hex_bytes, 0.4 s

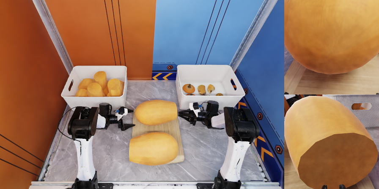R 229 798 525, -97 9 21, 21 -1 98, 15. L -67 836 520, 98 16 15, 13 12 -98, 93. Camera 873, 0 76 65, 100 1 0

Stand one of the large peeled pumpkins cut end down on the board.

806807800800800800DA48008008007FC7F57F6001
